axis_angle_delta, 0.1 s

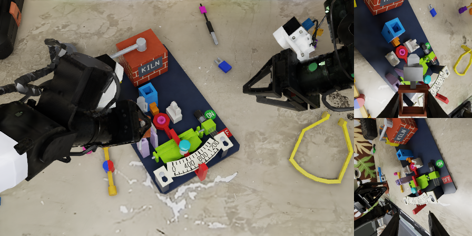R 327 -140 192, 17 68 -71, -1 -72 -70, 41. L 294 69 138, 39 -51 -77, -9 -85 52, 35. Camera 11 17 709, 46 -3 -89, -3 -100 2

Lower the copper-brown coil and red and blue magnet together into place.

right position: -0.9 4.0 0.7; rotation: 0.05 0.35 0.93 8.1; gripper: 4.2
left position: -1.0 -3.5 2.9; rotation: -0.46 -0.56 -0.69 14.2; gripper: 0.0
